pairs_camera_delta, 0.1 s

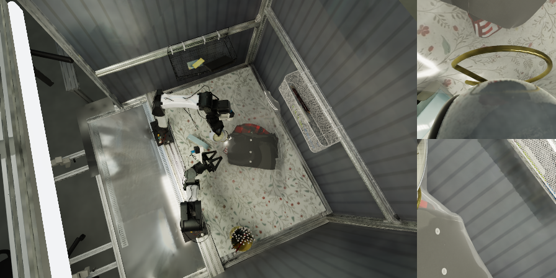R 47 91 1174, 82 -56 8, 29 30 -91, 89. L 49 -48 1216, 23 65 73, 35 64 -68, 53. Camera 1375, 0 -29 -96

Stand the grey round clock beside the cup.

R: position x=+0 y=+0 z=+0 grip=-1 | L: position x=+30 y=+18 z=-27 rotation rx=-3.8 ry=+3.2 rz=-4.6 grip=-39
